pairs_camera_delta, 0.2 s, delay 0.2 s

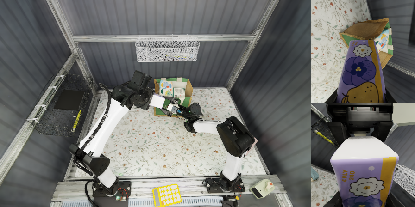R 21 -12 753, -91 -40 -9, 41 -91 -9, 48. L -33 -28 722, 29 0 96, 34 -94 -10, 49. Camera 881, -1 -63 -77

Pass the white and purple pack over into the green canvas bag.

R: position x=+0 y=+2 z=+1 rotation rx=-0.3 ry=+0.0 rz=-0.5 grip=-42 | L: position x=-5 y=+0 z=-5 rotation rx=+0.4 ry=+0.0 rz=-0.7 grip=-46
